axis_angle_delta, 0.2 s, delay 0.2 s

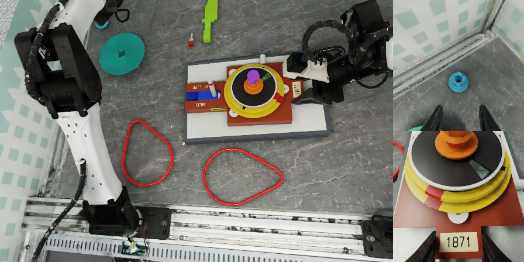R 318 -86 51, -3 71 -70, 100 3 -1, 50. L 563 446 90, 37 58 -72, 84 -55 0, 41. Camera -1 3 712, 31 21 -93, 7 -98 -20

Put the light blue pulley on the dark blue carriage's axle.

right rotation: -0.04 0.24 -0.97 0.1; gripper: 0.9
left position: 0.5 0.5 -1.1; rotation: 0.00 0.34 0.94 1.7; gripper: 4.1
